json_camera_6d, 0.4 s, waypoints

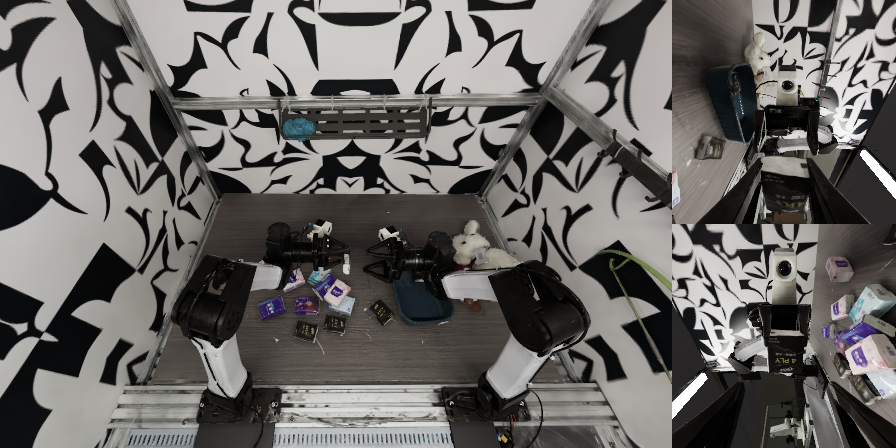R 89 101 706, -100 1 1, 1 65 76, 80. L 25 81 725, 100 1 0, 1 -66 -75, 38. Camera 801, 0 -63 -78
{"right": {"position": [0.089, 0.101, 0.706], "rotation": [0.003, -0.758, 0.652, 0.012, 0.652, 0.758], "gripper": 0.080}, "left": {"position": [0.025, 0.081, 0.725], "rotation": [0.007, -0.752, 0.660, 0.009, -0.660, -0.752], "gripper": 0.038}}

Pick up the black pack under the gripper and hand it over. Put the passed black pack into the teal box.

{"right": {"position": [0.088, 0.097, 0.700], "rotation": [0.003, -0.775, 0.632, 0.004, 0.632, 0.775], "gripper": 0.081}, "left": {"position": [0.024, 0.074, 0.719], "rotation": [-0.002, -0.774, 0.633, 0.000, -0.633, -0.774], "gripper": 0.027}}
